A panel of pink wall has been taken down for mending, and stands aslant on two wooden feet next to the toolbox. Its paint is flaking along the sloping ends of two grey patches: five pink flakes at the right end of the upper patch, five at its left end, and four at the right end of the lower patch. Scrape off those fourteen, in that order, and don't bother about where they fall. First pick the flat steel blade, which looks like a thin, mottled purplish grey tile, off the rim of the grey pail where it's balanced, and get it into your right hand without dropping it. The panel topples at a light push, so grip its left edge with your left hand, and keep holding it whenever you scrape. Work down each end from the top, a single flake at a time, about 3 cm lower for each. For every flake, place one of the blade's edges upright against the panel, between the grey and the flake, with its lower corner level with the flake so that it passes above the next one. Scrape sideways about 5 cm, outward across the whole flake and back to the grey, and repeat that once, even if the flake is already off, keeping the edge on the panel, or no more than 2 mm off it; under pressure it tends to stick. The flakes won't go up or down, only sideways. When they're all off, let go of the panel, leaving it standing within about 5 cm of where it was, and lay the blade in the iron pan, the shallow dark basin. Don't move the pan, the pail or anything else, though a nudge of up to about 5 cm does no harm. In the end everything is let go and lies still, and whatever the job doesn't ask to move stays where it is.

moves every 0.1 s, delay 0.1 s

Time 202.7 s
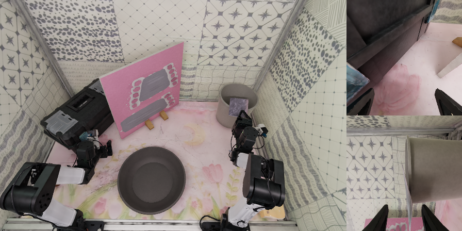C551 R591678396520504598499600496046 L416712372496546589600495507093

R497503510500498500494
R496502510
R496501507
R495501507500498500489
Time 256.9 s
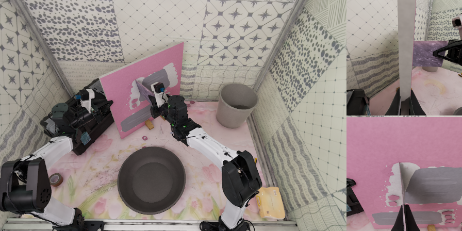C551 R480647393437507577577499563002 L438650387577492564564499423012

R476501479500486499498
R486501487500491499498
R505502504500501499498
R517502515500508499498
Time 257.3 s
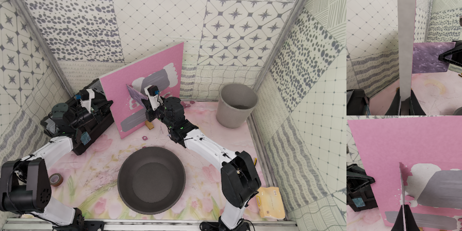C551 R473647387429506570570500571002 L438650387577492564564499423012

R526502522500512499498
R530501525501514499498
R525501521500512499498
R516501513500508499498
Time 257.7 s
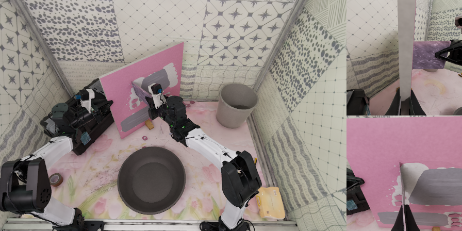C551 R479647392435506576576499565002 L438650387577492564564499423012

R509501507500504499498
R504508503500504499498
R502514501499505498498
R501519499499506498498
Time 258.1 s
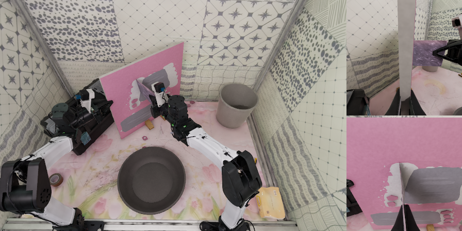C551 R481647394440506579580499561002 L438650387577492564564499423012

R499524498498505497498
R500524498497504497498
R501520500498504498498
R502519500498504498498
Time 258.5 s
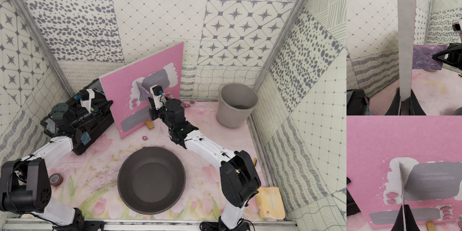C551 R481650393443507582582498557002 L438650387577492564564499423012

R501519499498504498498
R500518499498503498498
R500514499499503500498
R500512499501502501498
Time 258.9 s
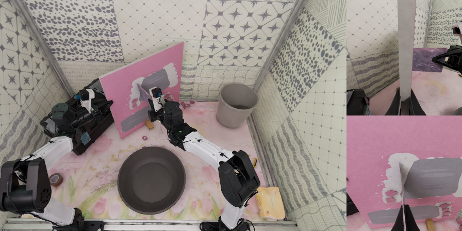C551 R480652393446508584584498555002 L438650387577492564564499423012

R501511499
R501510499
R501509500
R501509500
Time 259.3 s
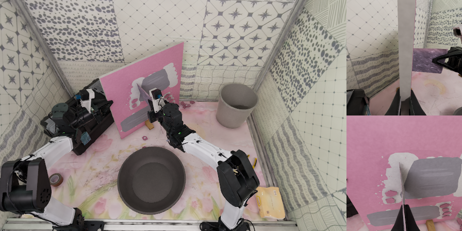C551 R480653393447505584584498554002 L438650387577492564564499423012

R501510499
R500510500
R500508500
R500504500
